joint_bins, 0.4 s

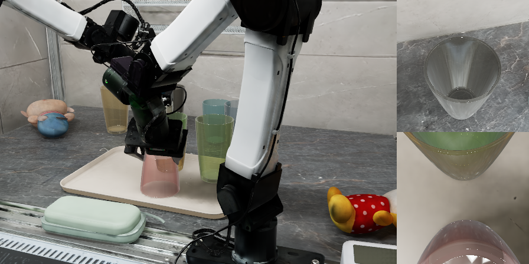R joints 66 81 42 -27 28 49, 199 -65 81, 58 13 -81, 18 -98 -3, 69. L joints -27 108 76 -1 -10 -7, 504 92 176, 81 -21 -54, -24 -97 1, 91. Camera -551 -403 403, 90 31 -31, 32 -95 0

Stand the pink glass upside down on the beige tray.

128 128 128 128 128 128 255 128 128 128 128 128 128 255
